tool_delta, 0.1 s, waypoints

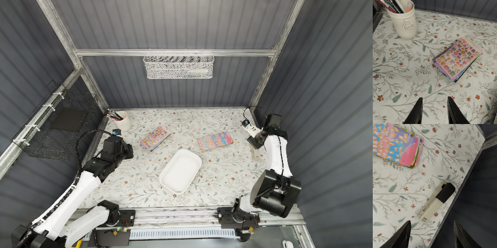R 372 698 470, 8 85 52, 76 -39 53, 56. L -308 693 413, -2 64 77, 99 -10 11, 29. Camera 876, 0 77 64, 100 0 0

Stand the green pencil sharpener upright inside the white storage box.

R454493493507490517504 L501498500501498499501
